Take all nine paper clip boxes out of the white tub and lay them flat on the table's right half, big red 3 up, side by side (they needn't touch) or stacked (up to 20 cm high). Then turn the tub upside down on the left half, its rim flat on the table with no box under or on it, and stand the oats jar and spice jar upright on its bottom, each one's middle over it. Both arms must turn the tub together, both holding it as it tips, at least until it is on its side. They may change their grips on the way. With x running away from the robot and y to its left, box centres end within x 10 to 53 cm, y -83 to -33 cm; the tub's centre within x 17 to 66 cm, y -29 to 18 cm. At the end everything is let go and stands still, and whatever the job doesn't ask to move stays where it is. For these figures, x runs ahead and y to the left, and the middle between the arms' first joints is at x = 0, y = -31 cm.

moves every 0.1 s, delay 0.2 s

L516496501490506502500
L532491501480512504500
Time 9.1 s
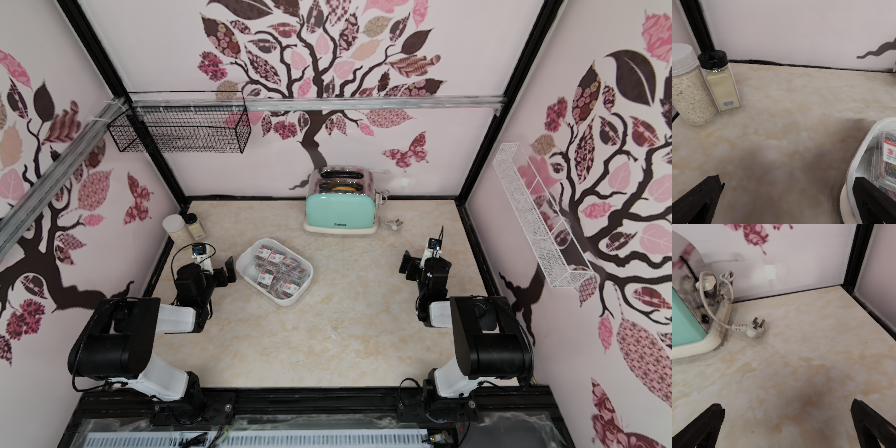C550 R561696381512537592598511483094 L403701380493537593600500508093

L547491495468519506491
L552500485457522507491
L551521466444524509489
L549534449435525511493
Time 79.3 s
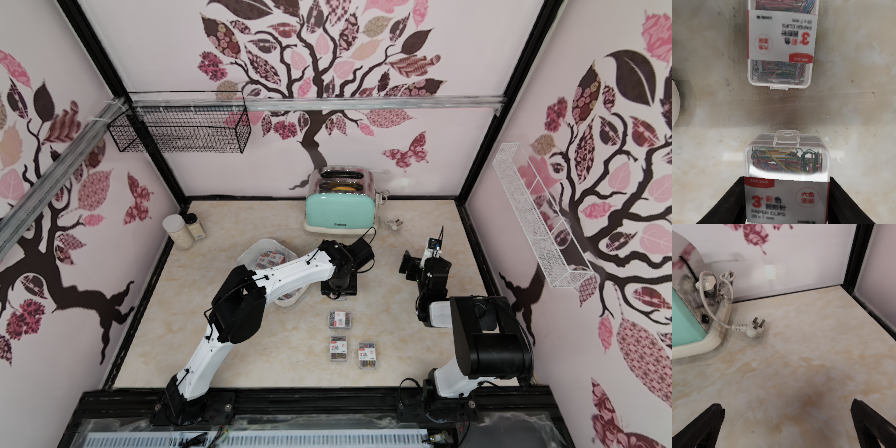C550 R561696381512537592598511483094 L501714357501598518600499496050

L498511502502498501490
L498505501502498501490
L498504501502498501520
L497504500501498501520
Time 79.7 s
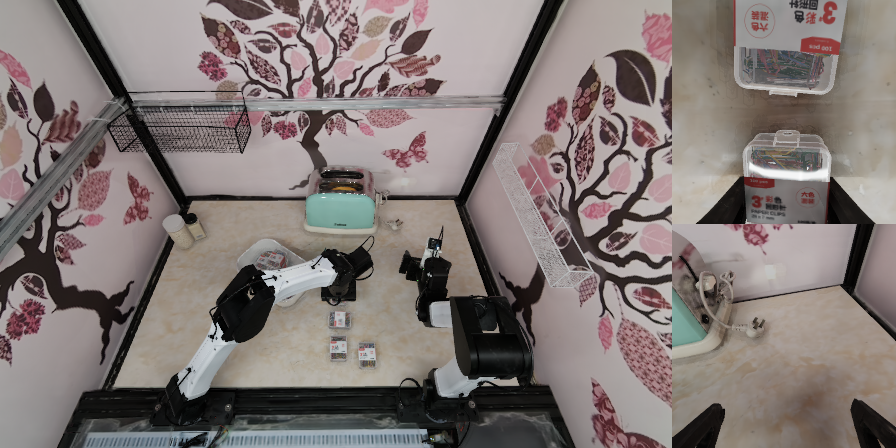C550 R561696381512537592598511483094 L500721358500598518600500497050

L496504500501498502515
L496504499
L496503499
L497503499
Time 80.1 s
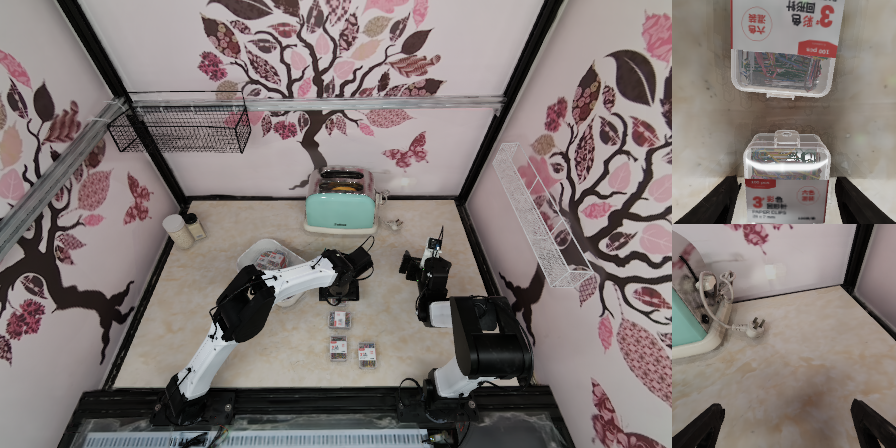C550 R561696381512537592598511483094 L500722358501598519600500498068

L498502499
hold
hold
hold
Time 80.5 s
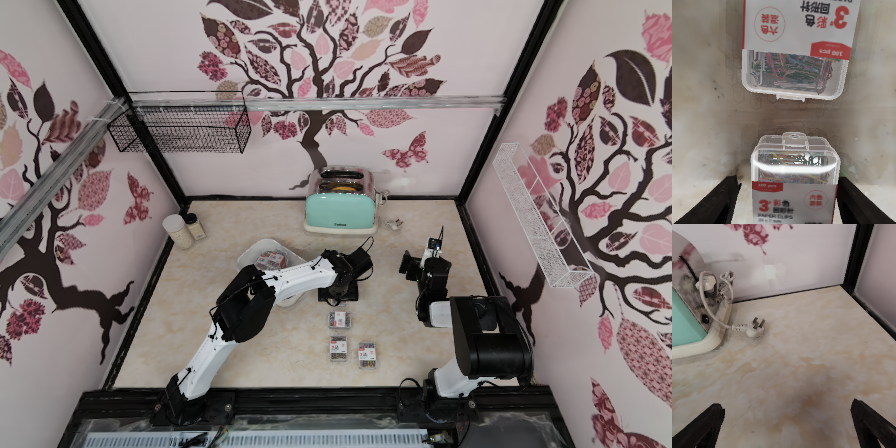C550 R561696381512537592598511483094 L499722358499598519600501500068

hold
L500484499
L500469498
L498441496500502500500
L495417495500503500500
L481411506502510498500
L468411516504517496500
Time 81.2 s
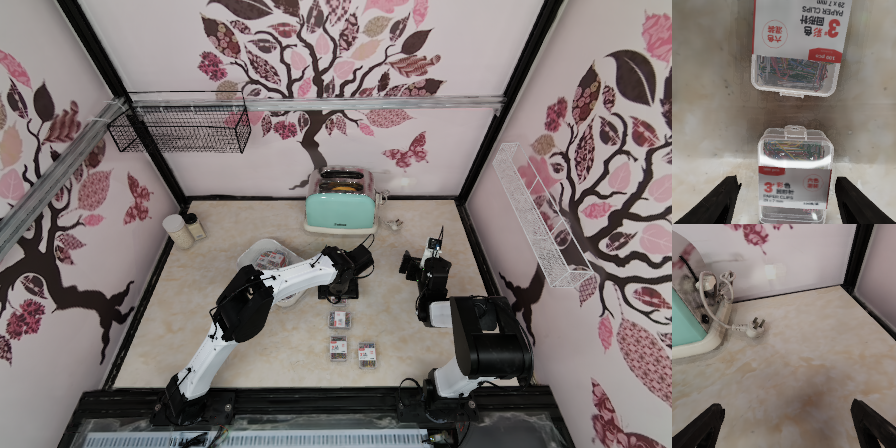C550 R561696381512537592598511483094 L500717358498598519600502500068

L449432527505522496500
L438453537505523496500
L433475536503524498500
L438484536502526498500
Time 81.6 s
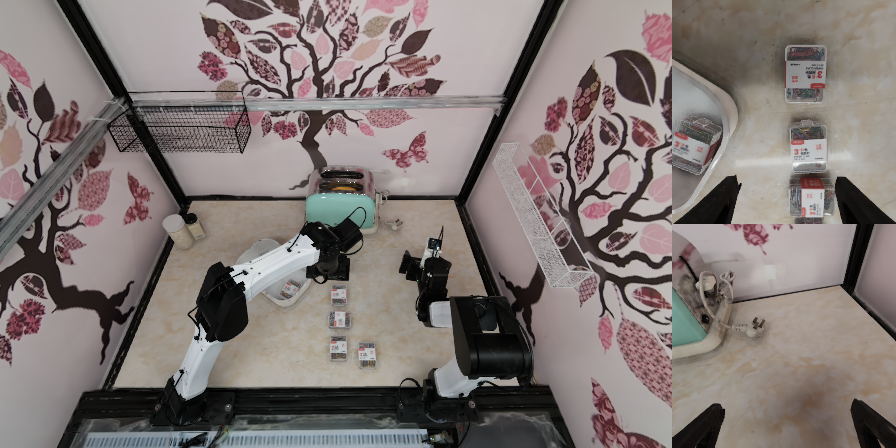C550 R561696381512537592598511483094 L489696364502597522599501488068

L445486537503526496495
L448485539505526495495
L451491540507522494500
L454497540509519493500
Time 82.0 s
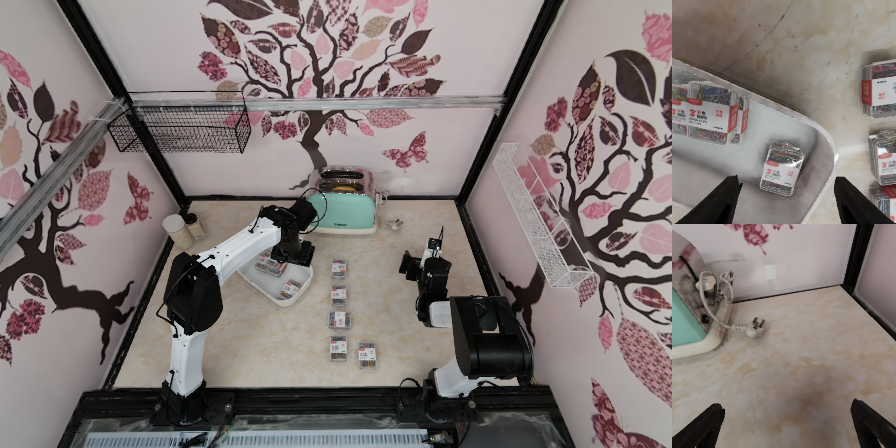C550 R561696381512537592598511483094 L464697376501598519596504473065

L469507526506513494500
L483512513504508494500
L499504507504505495500
L509497505504505494500
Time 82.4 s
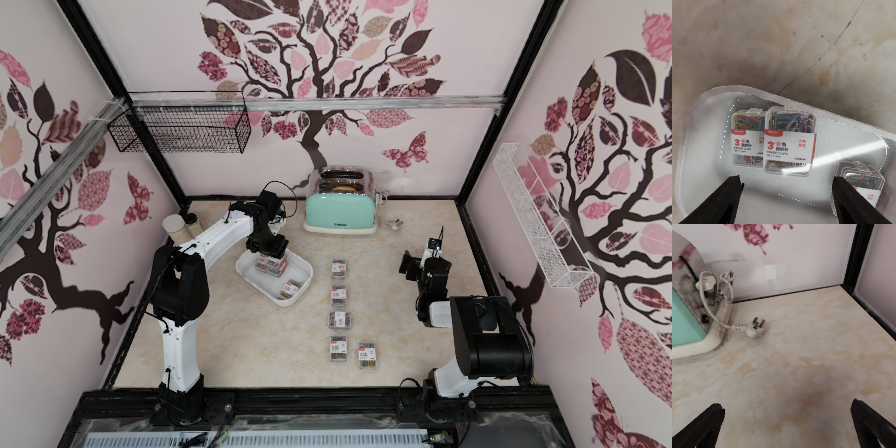C550 R561696381512537592598511483094 L445702385503598518593504464064

L510488508505504494500
L510488507505504494500
L509488505504503495500
L509489504504503495500
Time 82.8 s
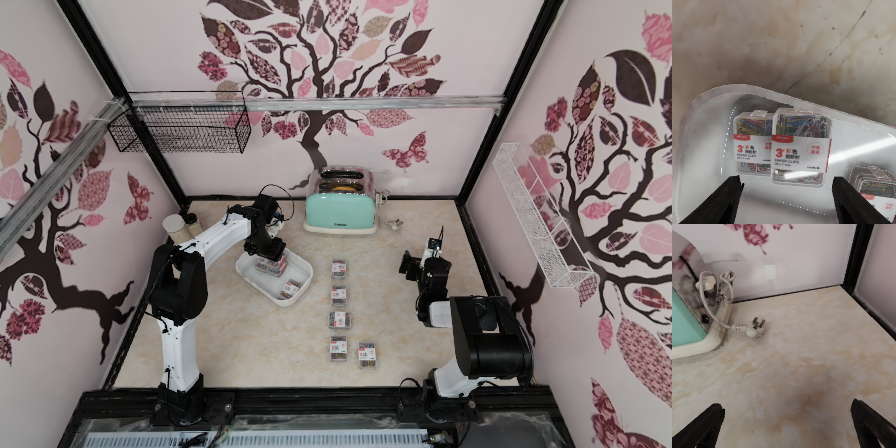C550 R561696381512537592598511483094 L444705386504598518593503462064

L507489503503502496500
L505490502503502497500
L503490501503501498500
L502491501
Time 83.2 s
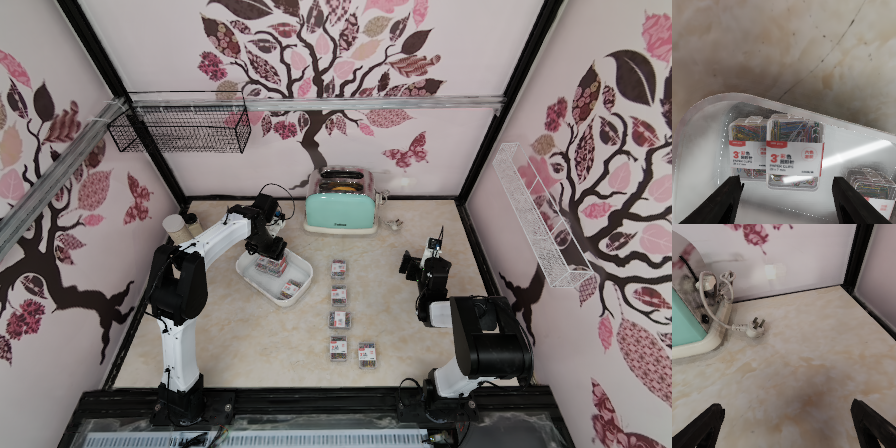C550 R561696381512537592598511483094 L446705386507598519592501461064

L500494501
hold
L499502499
L499503499
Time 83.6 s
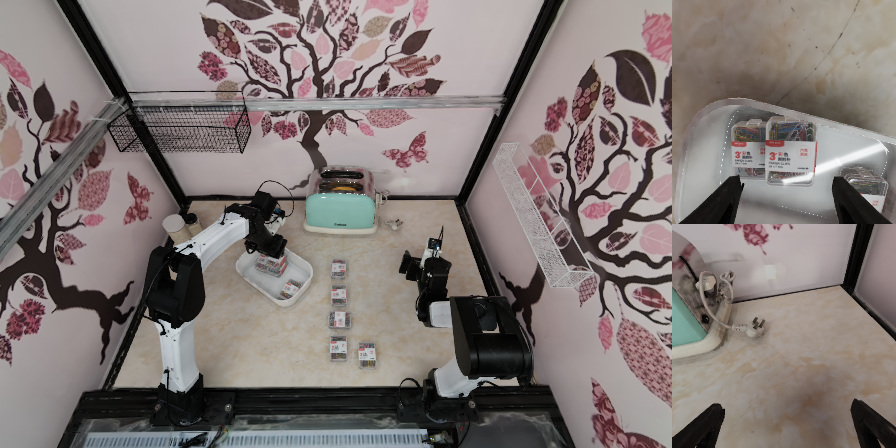C550 R561696381512537592598511483094 L446702387509597522592501460064

L499503499
L499502499
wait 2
L502514500499501500500
L504527500499503500500
L505532501
L505532503
L504530506
